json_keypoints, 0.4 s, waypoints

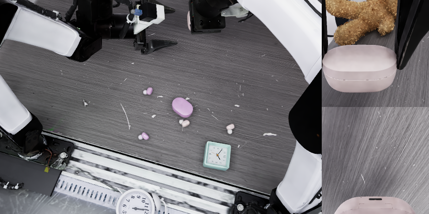R 367 -12 182, 34 25 -91, -85 -33 -41, 58. L 347 46 153, 40 -90 -18, -87 -31 -39, 78. Camera -96 -56 703, 38 11 -92, 28 -96 0
{"right": {"points": [326.5, -42.2, 291.0, 400.5, 1.2, 198.4, 334.0, -24.9, 166.2]}, "left": {"points": [298.5, 153.4, 175.3, 304.5, 30.6, 134.2, 389.5, 61.0, 172.4]}}

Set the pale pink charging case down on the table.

{"right": {"points": [326.5, -42.2, 291.0, 398.4, 0.3, 197.4, 336.2, -24.1, 167.2]}, "left": {"points": [318.5, 124.3, 176.1, 330.9, 1.3, 137.2, 413.1, 35.7, 178.1]}}
